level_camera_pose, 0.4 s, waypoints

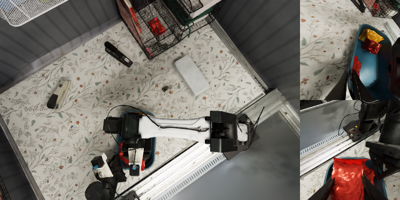R -48 662 -130, 0 67 -74, -100 0 0, 42. L -140 705 -133, 7 66 75, 93 -31 19, 9. Camera 774, 0 99 16, 100 0 0
R488666218500567426400500500042 L465676217507566575593469519009

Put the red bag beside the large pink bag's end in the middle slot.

R494660240484586452402492517036 L465676217507566575593469519005
